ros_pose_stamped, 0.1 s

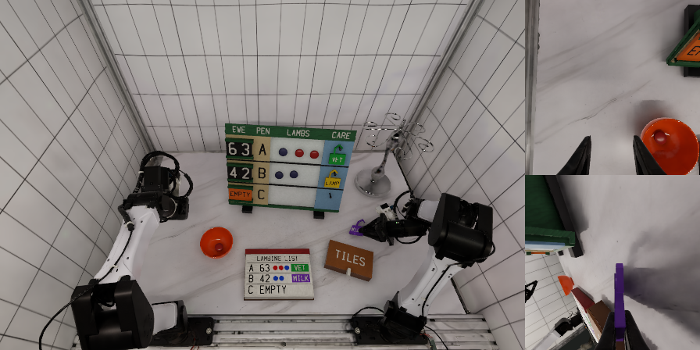R 309 -304 34, 24 76 -61, -30 -54 -79, 8. L 316 327 175, 50 -1 -87, -1 -100 0, 39. Camera -142 57 885, 65 0 -76, 0 -100 -1
right_pose: {position: {x: 0.3092, y: -0.3038, z: 0.0339}, orientation: {x: -0.876, y: 0.190, z: -0.041, w: 0.441}}
right_gripper: {position: 0.0076}
left_pose: {position: {x: 0.3164, y: 0.3270, z: 0.1749}, orientation: {x: 0.966, y: -0.005, z: 0.257, w: 0.003}}
left_gripper: {position: 0.0386}

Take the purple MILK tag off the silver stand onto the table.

right_pose: {position: {x: 0.3026, y: -0.2963, z: 0.0374}, orientation: {x: -0.868, y: 0.188, z: -0.025, w: 0.459}}
right_gripper: {position: 0.0000}
left_pose: {position: {x: 0.3165, y: 0.3269, z: 0.1749}, orientation: {x: 0.966, y: -0.005, z: 0.257, w: 0.003}}
left_gripper: {position: 0.0378}
